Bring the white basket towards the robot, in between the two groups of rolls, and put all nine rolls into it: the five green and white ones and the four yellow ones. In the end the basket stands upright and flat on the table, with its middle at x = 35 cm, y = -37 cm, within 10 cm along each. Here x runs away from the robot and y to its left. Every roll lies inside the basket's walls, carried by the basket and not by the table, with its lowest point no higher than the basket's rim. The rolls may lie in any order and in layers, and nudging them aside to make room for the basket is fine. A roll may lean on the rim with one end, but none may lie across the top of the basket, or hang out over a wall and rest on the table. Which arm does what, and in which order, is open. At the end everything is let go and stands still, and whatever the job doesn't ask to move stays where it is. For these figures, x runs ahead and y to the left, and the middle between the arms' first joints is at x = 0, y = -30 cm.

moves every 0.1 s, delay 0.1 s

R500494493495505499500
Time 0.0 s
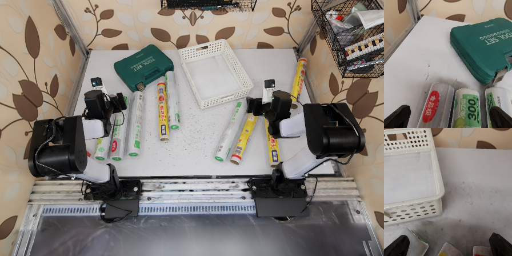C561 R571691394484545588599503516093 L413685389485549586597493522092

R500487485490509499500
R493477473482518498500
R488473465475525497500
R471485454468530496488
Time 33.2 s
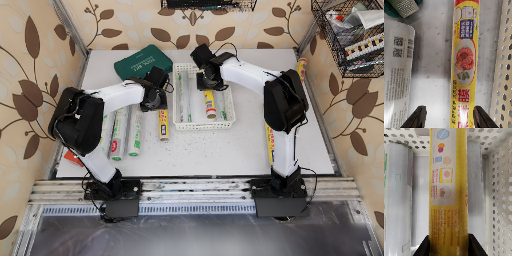C561 R517686401496589545600501508039 L461696382498592539599496516056

R502546501 L517523514506501493500
R502539502501503500490 L515521512505501495500
R501529503502503501490 L512516509504501496500
R501525503502503501490 L508518504502500498500
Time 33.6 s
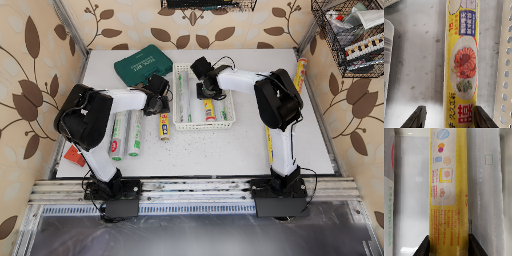C561 R517699401496590544600501507039 L464703385502590544598490515056

R503519501501503500514 L506513502
R504514499 L506507502
R505510498 L506501503
R507511495498503498491 L505500502
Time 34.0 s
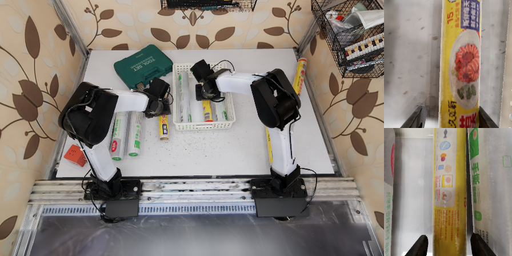C561 R516700403494588547600503507051 L465706385502590544598490515056

R508511494498503497491 L505501501
R508512494497503497495 L504501501
R508511494498502497500 L503502500
R506509495498501498500 L502501501
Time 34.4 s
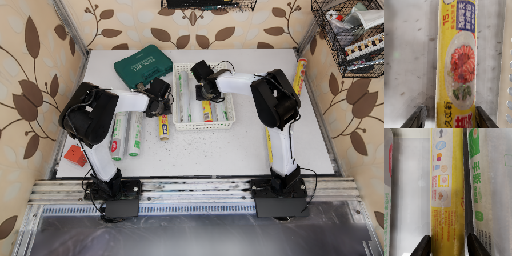C561 R517702402495589546600502506043 L465706385503590544598489515056

R504506496
R502502499499500499506 L501500501500500500483
R501501500500500499506 L501499501500500500483
R501488493 L502498501500500499480
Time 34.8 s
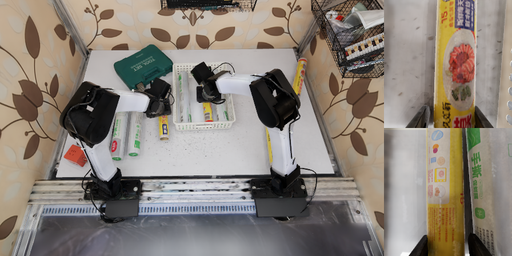C561 R517703401497589546600501505048 L466706385503590544598489515040

R501474487 L502498501500500499488
R501450475 L503487500500500500490
R502427467 L503476499500500500490
R512420457501500501500 L502457499500500499490
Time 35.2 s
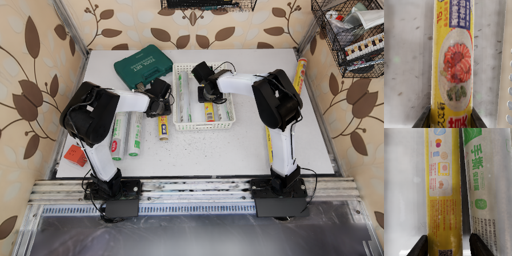C561 R520696397499590544600499503048 L466706385502590543598490515039

R525427451 L502440499
R550457450500502500500 L502420501503500498490
R568485448498503499500 L501411500
R577502452498503499506 L514422502500502501490
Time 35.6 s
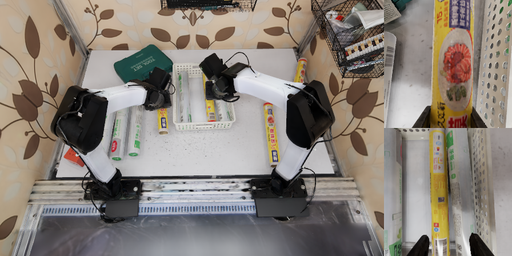C561 R532679382498589546600501502048 L468687387504589546598488515039

R576503459499502500506 L526437503497503504490
R569499463501500502506 L545470508496504508490
R563497465503497503500 L555501512494503511490
R561498466503496503500 L556520514494502513490
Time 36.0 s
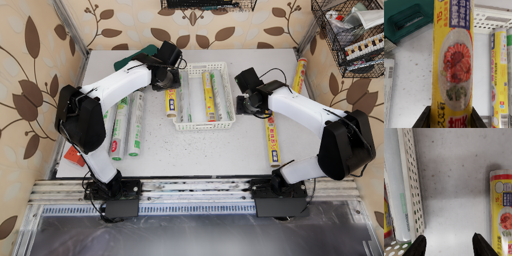C561 R561683369506590543600498491056 L484671393505588548599490509039

R560501466503495503500 L555520517495502512490
R548501471502493502500 L542507517499500509490
R535502475501491502500 L531497516501500506490
R512500486501488502500 L510492508501498505490
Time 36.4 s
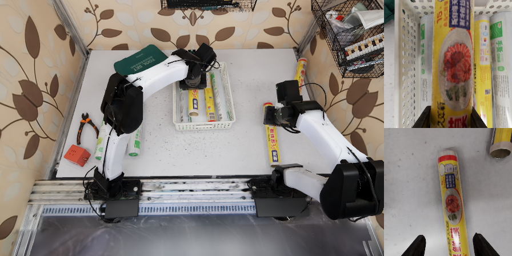C561 R584684359508589544599499483056 L503679400499590543600499504039

R497499493501488502500 L498492503500498504490
R489497499501489502500 L491494499500498504490
R489496500501491502500 L492494499500498503490
R491496500501493502500 L495493501
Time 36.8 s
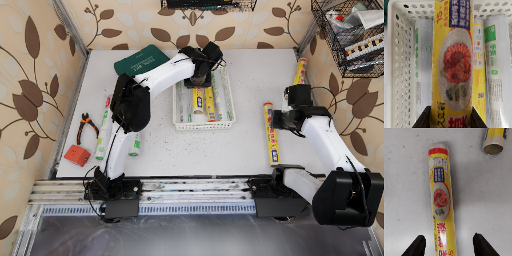C561 R586685358506590544599499488056 L503679400496590543600502505039

R491496500502494502500 L496493501
R493495500502495502500 L497494502
R495496501502497502500 L498497501
R497498500 L498499500
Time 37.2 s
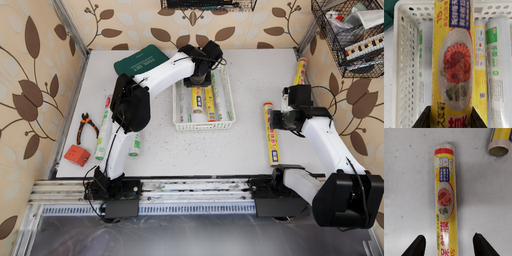C561 R584684358502589545600501493056 L503677400494590543600503506039

hold
hold
hold
hold
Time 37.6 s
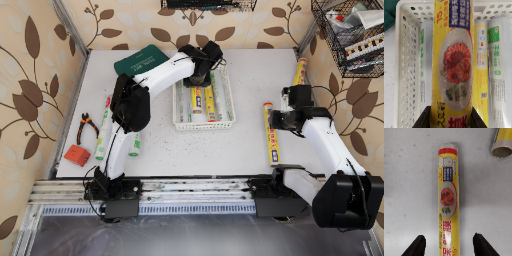C561 R583684357501589545600502494056 L502677400494590543600504506039

hold
R500511502500499499500 L501510499
R499523503 L501520498500498499490
R498537503 L501535498
R498543505501498500500 L501545497
R499539508503499500500 L503548499
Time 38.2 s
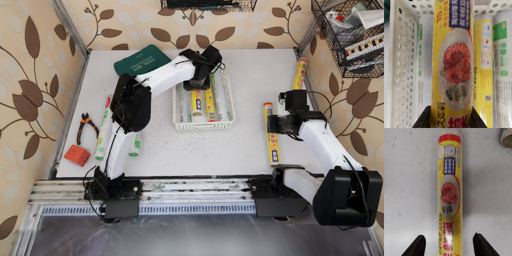C561 R583695355501591541600502495056 L501685399492591542600505508039

R501533512505499500500 L505548501
R501525514507500499500 L506543503503500498490
R502521514507500499500 L506539502
R502511512506500499500 L505531502
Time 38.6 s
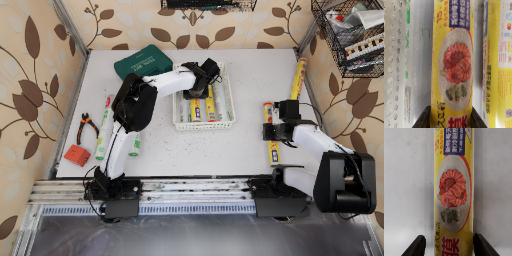C561 R582706355500591541600502496056 L501698399492590542600504509039

R502504511506500500500 L505526501
R502499509505500500500 L503519499
R502500506503500500500 L501515498
R501501503502500500472 L500511497499501501514
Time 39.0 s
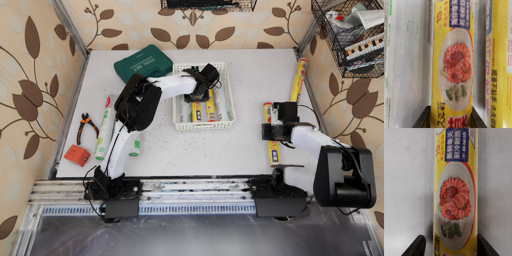C561 R582706358500590544600502497056 L502702400494590544600502509039

R501502502501501500472 L500510496499501501511
R501502501500501500485 L499510496499501501507
R501502500500501500489 L498511495
R501502500500501500489 L498511494
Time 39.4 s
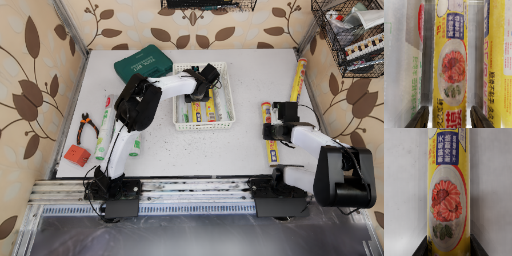C561 R582706358500589545600502497040 L503702401494589545600502509049

R501502500500501500489 L498509494
R501491499 L500494490
R500480498 L500479486
R493464502 L500455476
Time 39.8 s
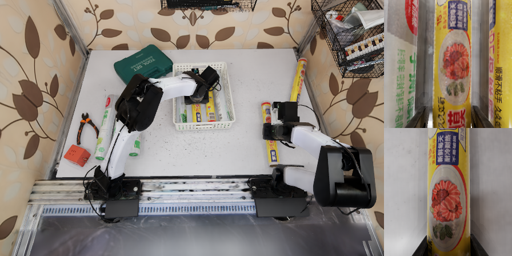C561 R582706357500590545600502497040 L503704398493590543600504508049

R486448508501500500490 L498433469
R469443520 L490416464
R457447524499500499490 L481411463502498498500
R449457527497502499490 L455434467502498498504
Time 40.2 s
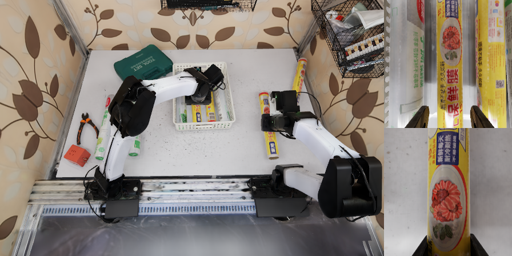C561 R572690364496588548600503503040 L503687388495590543600503506049

R450463529496505499490 L432461469
R450469532498507499490 L416490471498498502507
R448472535499506498490 L415500482499498501505
R445478537500505498490 L421502488501500498506
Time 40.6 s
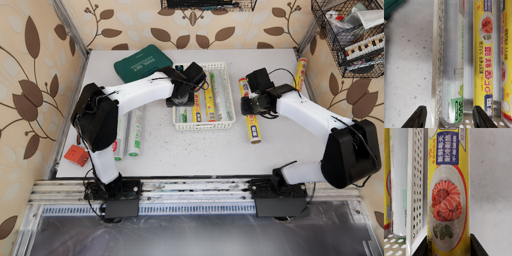C561 R551681375495589544600503506040 L479681377490591541599507510057

R444482539501505498490 L427501488503503496500
R443486540501504498490 L432499489504504495506
R443488540502504498490 L434499490504505495500
R443489539502503498490 L448498493504506495500
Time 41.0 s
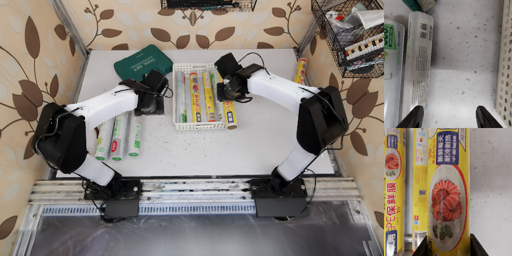C561 R530679389494590544600502508040 L452685370488591540599507514064

R444489537502502498490 L460498495503507496500
R456490529501502498490 L483495499503508496500
R468491521500503497490 L498494502503507496500
R488492509500503497490 L505492503503506496500
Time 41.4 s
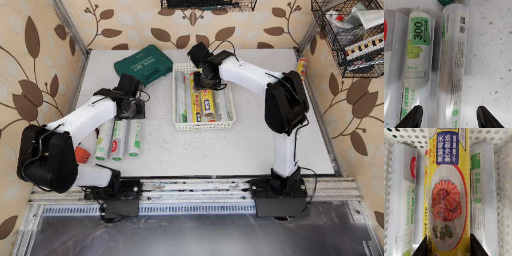C561 R511679400492589545599504509040 L440686368490591540599506511064

R499491502500503496490 L505492502503504496500
R505492497500503496490 L504492502503503497500
R504491498501503497490 L503493502503502497500
R503490499502503498490 L502493502503501497500
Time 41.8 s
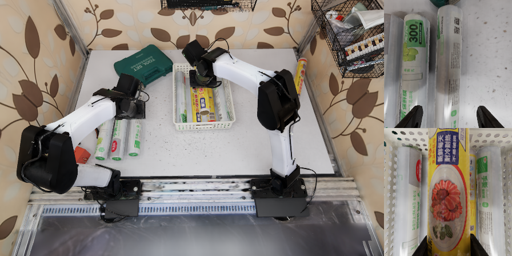C561 R510679401494590544600503508040 L442685368493591542600504508064

R502490500502503498490 L501496501
R501491500502502498490
R500492500
R501497500
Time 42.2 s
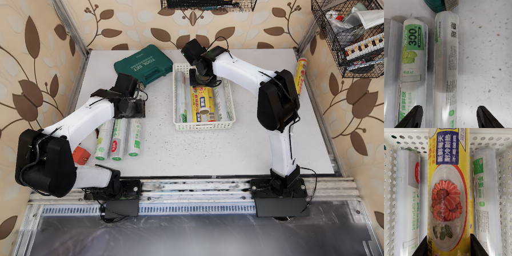C561 R510677401496589545600501507040 L442684369495590543600502507064

hold
hold
hold
hold
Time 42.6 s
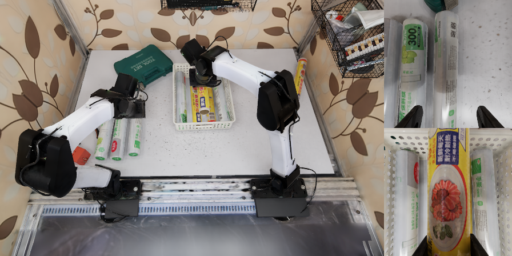C561 R510677401497589545600500506040 L442684369495590543600502507064

hold
R499509501
R498519502
R498532502 L500511500500500508500
R499544500 L501522501500500515500
R499550501 L499534500499500515500
R498550502 L497541501500499511500
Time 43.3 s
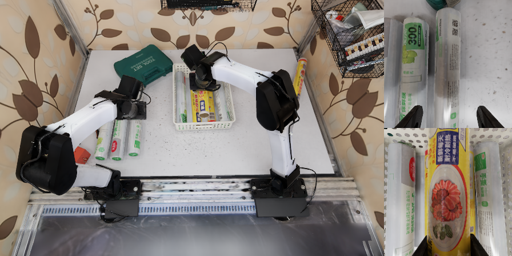C561 R511687400498590544600499506040 L443690368488590542599511505064

R497541504 L493537503502497506500
R496532504 L494531507504498503500
R496525505502500502490 L497524510504498501500
R497522504 L498520510504499500500
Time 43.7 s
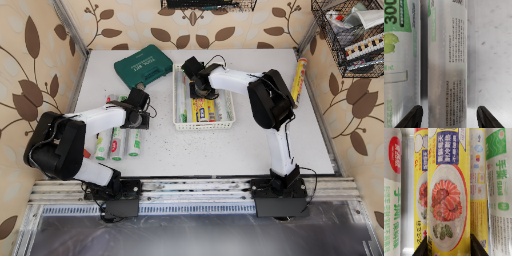C561 R510697400498590545600500506040 L440702366483590540599516506064

R499518502 L499512509504499501500
R500517500 L499505506503499501500
R501517499500500500514 L500501506502500501482
R502517498499500500510 L499500504501500501482
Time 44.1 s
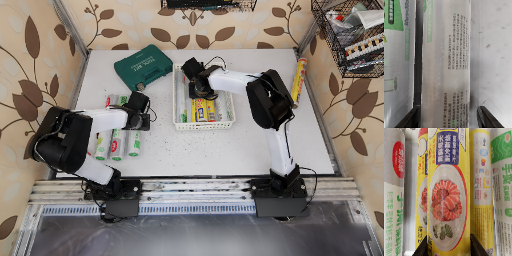C561 R509697402496588547600501506042 L440705368483589543599515507056

R503517497498500499507 L499501502500500501490
R504517495497500499500
R504517494497500498500
R505517493496500498500
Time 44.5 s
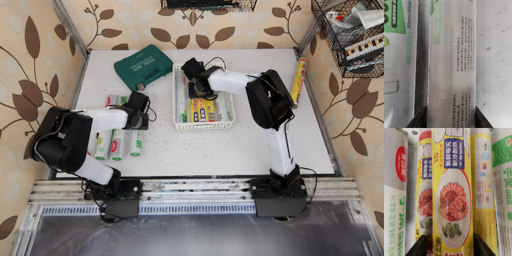C561 R509697403495587549600503506050 L440705368483589543599515508048

R505505487495500498500 L500502501500500501488
R505492481495500498500 L500502500500500501488
R506471470495500498500 L500489499499500501489
R506450460495499497500 L500476498
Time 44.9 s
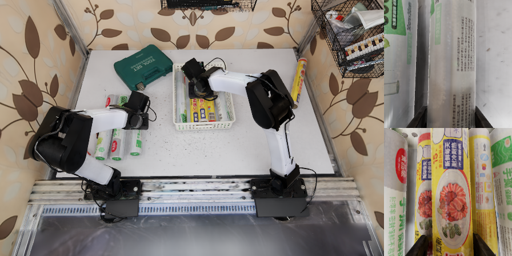C561 R509697402496587548600502504050 L440705369483589543599515508047

R516433459497499498500 L508456500
R527420468501501499500 L516439503501500499490
R552437489504505498500 L536427515503500498490
R571463501504507495500 L549426520503499497490
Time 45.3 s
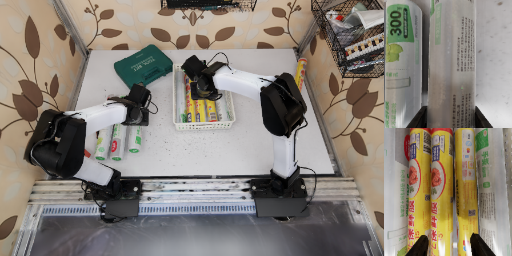C561 R514681391497589546600500506050 L445692371484589542599515505047

R586488513504509492500 L561443522501498497490
R586497520504507491500 L564462522499496497490
R577491525508505493500 L566482521497495498490
R571484530511503495500 L569488523498495497490
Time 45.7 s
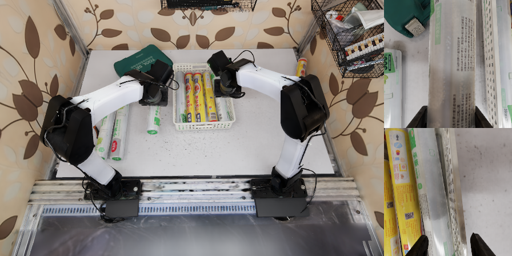C561 R543686395512590542599490493050 L468679382489590543599511502047

R571481532513502495504 L571488527501495496490
R575482533513503493500 L573485529502495495490
R584487532511505491500 L573484530503496495490
R588491530510506490500 L572485529503496495490
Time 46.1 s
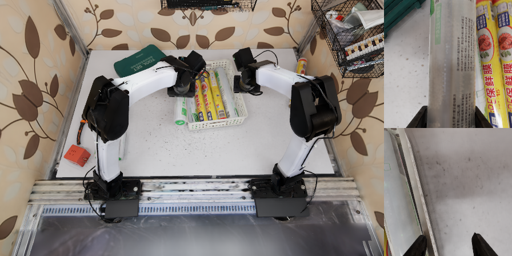C561 R564687405515586549599490487053 L494680393493591542600507503047

R589496526508507489500 L558486521502496496490
R589501524506507488500 L543488513501497498490
R589506523504507487500 L519488502500497500490
R589510521501507487500 L503487497499497501490
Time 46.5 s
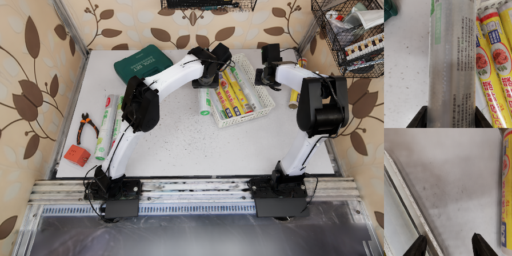C561 R588686415524579557597487478054 L513680402497590544600502503047

R590515517499507487505 L495487494499497501490
R592520513497508488505 L497486496
R574518508496506490500 L499487498
R549503514499501492500 L500487499
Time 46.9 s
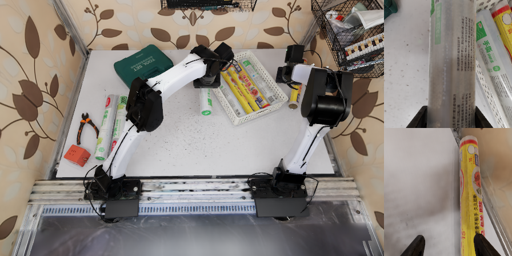C561 R618694419539577551591477465058 L512679401494591542600504505047

R522489516502497494500 L501489499
R510474520507496495500 L501490499
R507469518508497496500 L501493499
R505471517508498497500 L500495500
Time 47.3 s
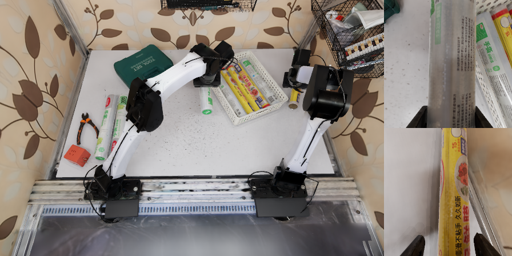C561 R622699420540578548591473468058 L512678400494591542600503506047

R505472516507498498500 L501495500
R505472515507498498500 L500495501
R503476513506498498500 L500496501
R501484507504499499500 L500496501
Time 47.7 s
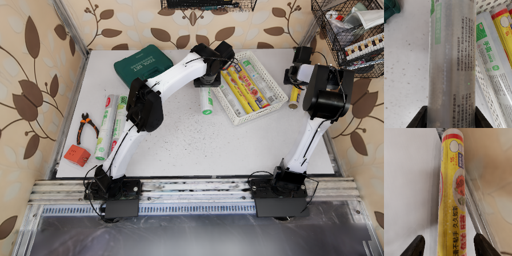C561 R623695423541575552591473468058 L512678400494590542600504506047

R500488503503499500500 L500496501
R500489502 L500496500
R500490502 L501496500
R500493501 L500496500
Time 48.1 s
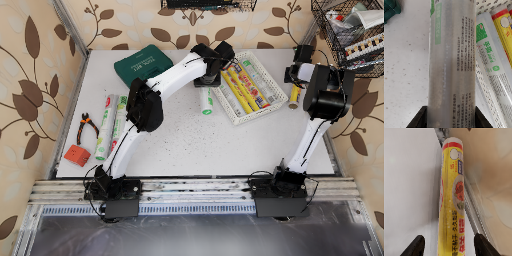C561 R623693424540574553591473468058 L512678400494590542600504506047

R501497500 L501496500
L501497500
L501496500
L500497500
L500497501
L500497501
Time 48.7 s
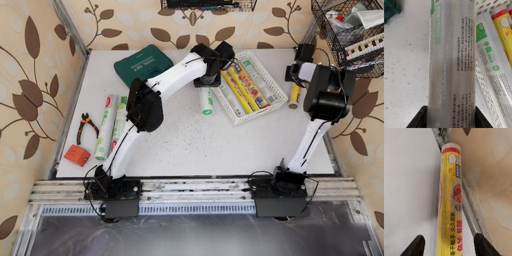C561 R623692424540574554591474468058 L512677400494590543600504506047

hold
hold
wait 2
R504510500 L488500499
R508518500500502500500 L475500497
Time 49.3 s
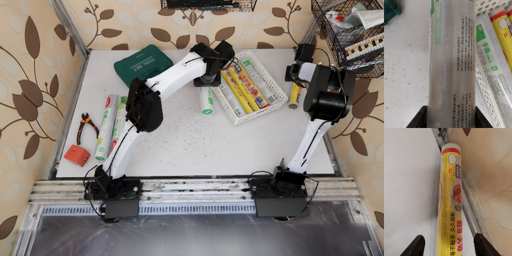C561 R623692424540573555591474468058 L512677400495590543600503506047

R510528499 L452500494
R508538496 L436498495
R505546493495500501500 L426499498
R502546491494499501500 L425500499
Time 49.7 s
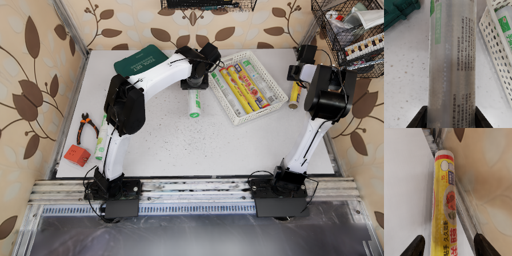C561 R627694425542571556590474465058 L492675395492590542600505508047

R502540493495499501500 L430503498501503498490
R501535494496499501500 L433506496500505498490
R500530494496499501500 L434508494499506498490
R498528493496499501500 L433508494499506498490
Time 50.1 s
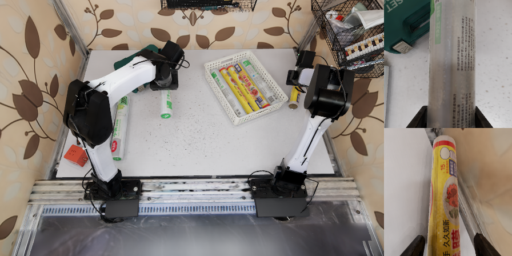C561 R628699425542571556590474465058 L466673392492589544599504510047

R497525493495499501481 L435508493498506498490
R497525493495499501481 L437508493498507498490
R497525493495499502479 L453509495498507498490
R497525492494499502488 L466510496498508498490
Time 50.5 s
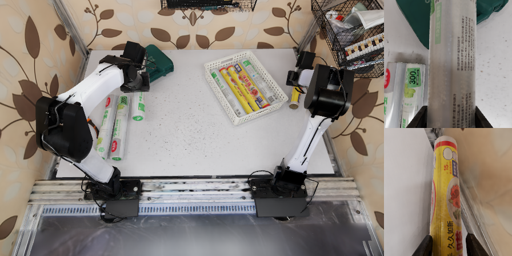C561 R628700425542570557590474465035 L441671389491589545599504512047

R495512492493500500494 L488511498497508498490
R493500491492500498495 L501512499497508497490
R490481492491500494495 L507513500497506497490
R490463492489500491495 L507512500497505497490
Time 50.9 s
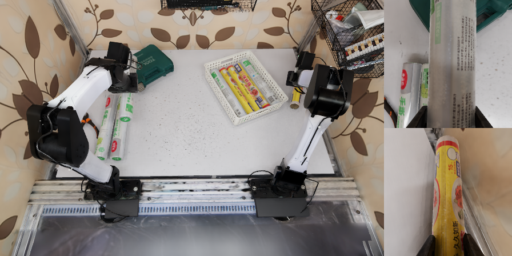C561 R628700425544570556590472465034 L437671388493589545600505507047

R486443494489498489505 L506512500498503497490
R485425500493496487500 L506512500498503497490
R475422502498491491500 L504511500498502497490
R464427501500486496500 L503508501498501498490
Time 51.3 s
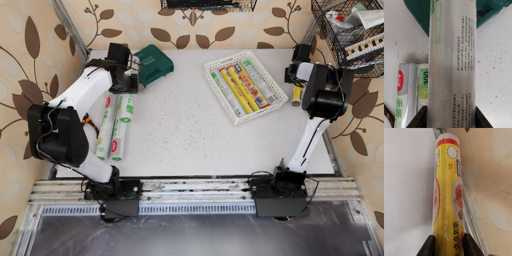C561 R623688424546573551589462474033 L438673388495590544600503504047

R445449496500478505500 L501505502
R429467494501472514500 L499505502
R417480493502467520500 L499505501
R410488490501465523500 L499503500
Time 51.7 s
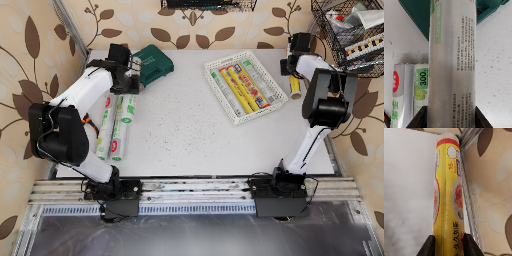C561 R606679423527576559595470496033 L439674388497590544600502504047

R409489491502464524500
R409487492503464524500
R421486492503469523500
R426493490500471521500
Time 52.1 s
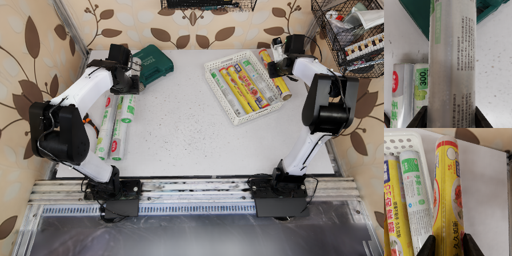C561 R585678422494577564597488523033 L439674388497590543600502504047

R444497488498478515500
R465496490499486509500
R482493495500493505500
R489492497501496503500
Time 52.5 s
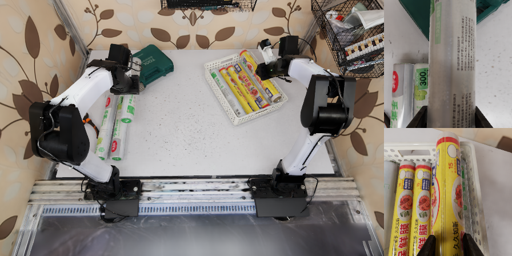C561 R573679419475577559592501539033 L439674388497590543600502504047

R491491499501497502500
R492491499501497502500
R493491499
R494491500
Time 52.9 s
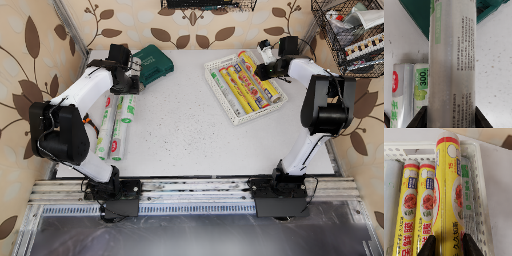C561 R572680418473577557591503540033 L439674388497590543600502504047

R496491501
R499490502
R501490503
R501491503503501499500
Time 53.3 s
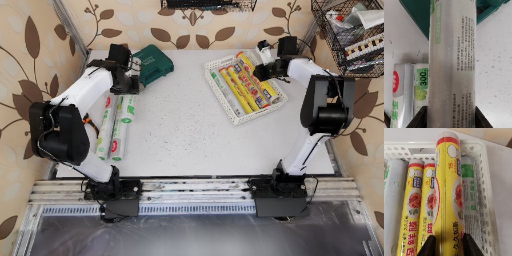C561 R571679417471577557591503542033 L438674388496590543600502504047

R501491503
R501494502
R502498502
R502500502
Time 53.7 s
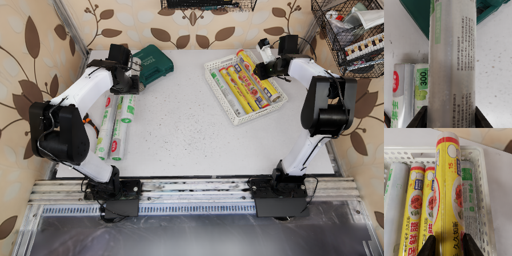C561 R571677418471576558591502542033 L438674388496590543600502504047

R502501502
R502501502
R501501502
R501501502
